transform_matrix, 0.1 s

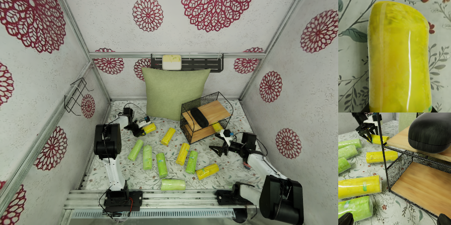R 273 -212 144, 50 80 -33, 83 -55 -7, 93. L 416 245 24, 21 -43 -88, -88 -47 2, 50. Camera -115 61 898, 63 -1 -78, -1 -100 0
right matrix: 0.238 0.834 0.498 0.273 0.234 -0.547 0.804 -0.212 0.943 -0.074 -0.325 0.144; gripper: 0.093
left matrix: 0.421 -0.883 0.207 0.416 -0.771 -0.468 -0.432 0.245 0.478 0.022 -0.878 0.024; gripper: 0.050

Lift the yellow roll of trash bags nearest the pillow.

right matrix: 0.130 0.905 0.406 0.263 0.260 -0.426 0.867 -0.185 0.957 -0.007 -0.290 0.169
left matrix: 0.409 -0.888 0.211 0.419 -0.771 -0.460 -0.441 0.243 0.489 0.018 -0.872 0.027; gripper: 0.009
